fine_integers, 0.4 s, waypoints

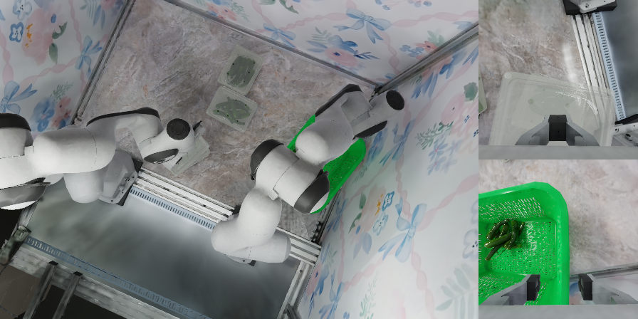R 523 -511 136, -22 6 -97, 94 -25 -23, 45. L 184 44 160, -16 2 -99, -96 25 16, 0. Camera 172 -194 1425, 5 3 -100, 41 -91 -1
52349,-51130,13633,-23355,-18024,1993,4549,18401,4441,16048,18556,-23879,-1757,0

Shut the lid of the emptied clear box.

52400,-51079,13673,-23359,-18005,2035,4527,18531,4062,18225,18675,-23711,-1942,0
